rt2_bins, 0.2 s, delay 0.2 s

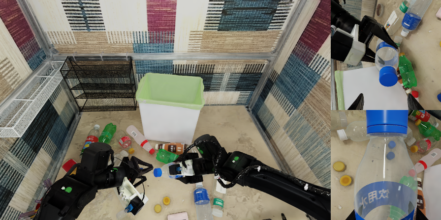R 228 -8 180, 23 69 -68, 91 9 40, 56. L 188 106 252, 30 -81 -50, -28 43 -86, 53. Camera -64 62 804, 70 -5 -71, -5 -100 1

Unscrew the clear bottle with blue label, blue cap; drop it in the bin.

0 128 128 128 128 128 128 212 130 123 124 128 128 128 106
